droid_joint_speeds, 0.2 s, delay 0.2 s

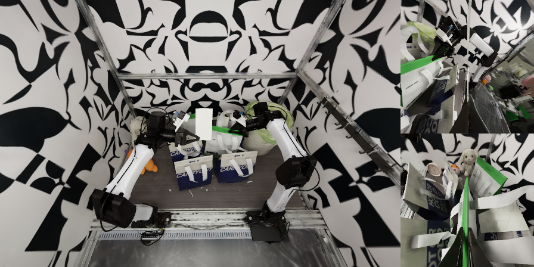R joints 7 106 108 -67 -52 -61, 390 -124 290, 16 82 -55, 98 -17 3, 9. L joints -15 79 77 -24 76 -9, 264 66 384, -6 -99 -10, -81 -1 59, 0. Camera -118 61 893, 63 -2 -78, -1 -100 1

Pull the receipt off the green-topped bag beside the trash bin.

[0.00, 0.01, 0.02, -0.02, 0.01, -0.01, 0.60, 0.00, 0.01, 0.01, 0.00, 0.00, 0.00, 1.00]
